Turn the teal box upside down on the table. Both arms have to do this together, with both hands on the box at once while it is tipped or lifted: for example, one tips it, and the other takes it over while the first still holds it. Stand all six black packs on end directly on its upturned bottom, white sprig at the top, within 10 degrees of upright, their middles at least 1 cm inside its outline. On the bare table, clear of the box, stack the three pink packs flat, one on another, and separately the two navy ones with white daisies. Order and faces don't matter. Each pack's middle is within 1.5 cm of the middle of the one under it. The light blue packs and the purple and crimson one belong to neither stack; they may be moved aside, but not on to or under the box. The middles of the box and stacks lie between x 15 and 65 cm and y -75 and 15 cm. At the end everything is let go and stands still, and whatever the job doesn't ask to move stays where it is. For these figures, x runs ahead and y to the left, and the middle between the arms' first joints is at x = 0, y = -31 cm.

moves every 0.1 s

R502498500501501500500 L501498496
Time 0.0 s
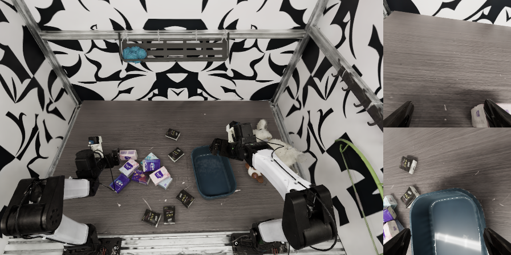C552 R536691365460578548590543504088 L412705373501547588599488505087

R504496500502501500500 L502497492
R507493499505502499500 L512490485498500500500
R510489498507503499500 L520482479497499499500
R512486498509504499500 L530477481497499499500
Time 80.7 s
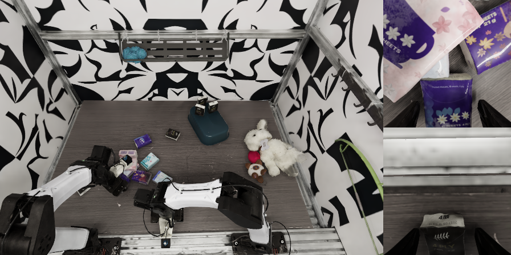C552 R483717302501600503400501498066 L429716337517597520579499438072

R503506499500502501495 L499505502501499502495
R503505499500502500492 L499504503501499502491
R503503499500502500495 L499504503501499502494
R502503499500502500490 L499504503501499502490
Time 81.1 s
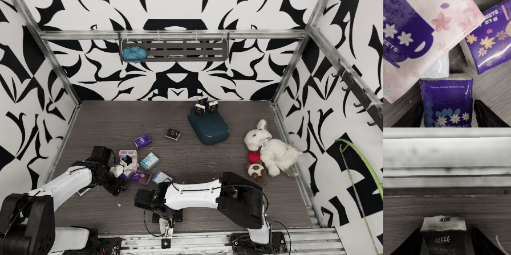C552 R483717302501600503400501498056 L429716336517597520579499438061

R502503499500502500490 L499504503501499502490
R502502499500502500490 L499503502500499501490
R502501499500501500490 L500502501500499501490
R501500500500501500490 L500501501500499500490
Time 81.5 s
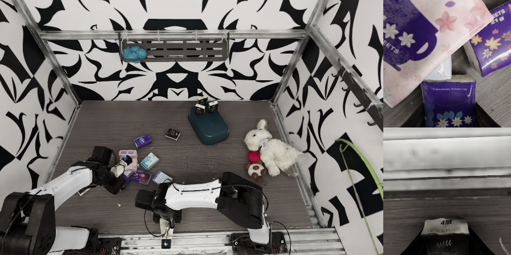C552 R484718302501600503400501500041 L429717337516597520579500439046

R500499500500500501490 L500501501500500500490
R500499500500500501490 L500501501500500500490
R500499500500500500490 L500500501500500500490
R501499500500500500490 L500500501500500500495
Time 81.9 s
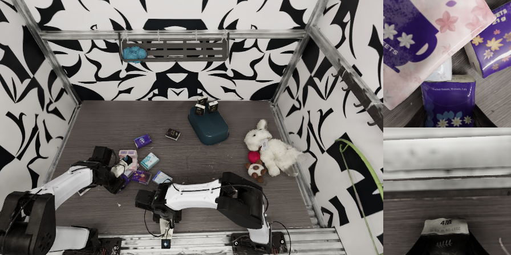C552 R483718302501600503400501500034 L429717337515597520579500439042

R501499500500500500495 L500499501500500500495
R501499499500500500495 L500499501500500500495
R503493499500500500495 L500497499500500500505
R505487498500500501505 L499496498
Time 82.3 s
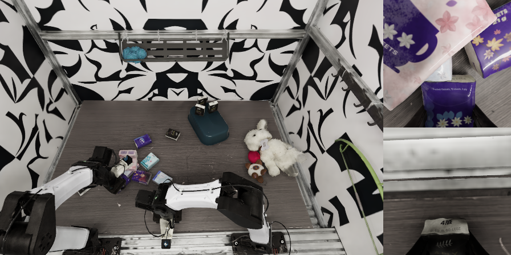C552 R484718302501600503400501500034 L429718337515597520579500439042

R506478498 L499491496
R506471498500501501500 L499487495
R504467499500502501500 L500481494
R501465500500502502500 L500477495
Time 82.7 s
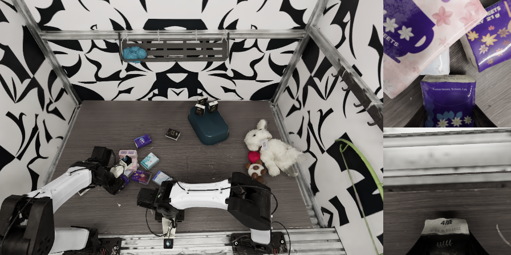C552 R486712302500600503400500501034 L429716336515597520580500439042

R500462511499505506500 L500475498
R502460521498508509500 L500475499
R503465523497509509500 L500479498
R504468528497509511500 L500479496
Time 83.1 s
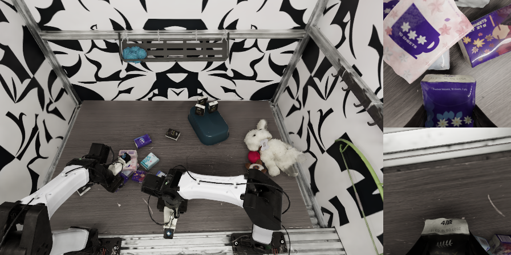C552 R488702309493600503401493511034 L429710336515597520580500439042

R504472528497509512500 L500478494
R505473532496509513500 L500475494500501500500
R502479523497505511500 L500479495
R503482523497505512500 L500476493500502500500
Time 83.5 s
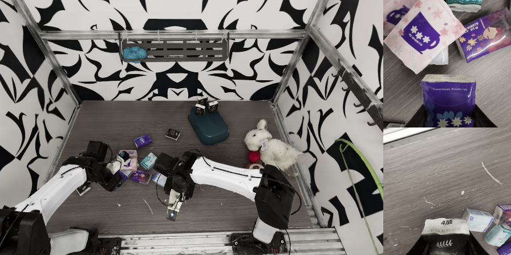C552 R491696319485599502404485524034 L429706335515597520580500439042

R503482526497505514500 L499473490500503500500
R505480532498507516500 L499467489500504500500
R508480538498508517500 L500462491501506500500
R507481536498508517500 L501461491500508500500
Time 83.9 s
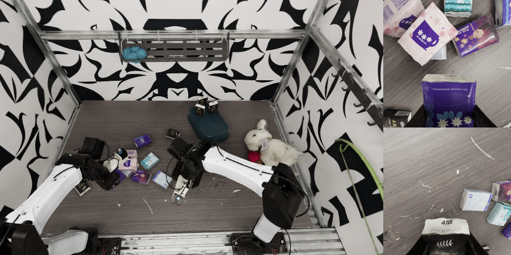C552 R496692330474597502410476537034 L429697334515596521578501438042

R505483533498507517500 L502462491499508500500
R504484534499507518500 L504463496498509500500
R504483536499507518500 L506464502498509499500
R503483533500507518500 L506469504497509499500
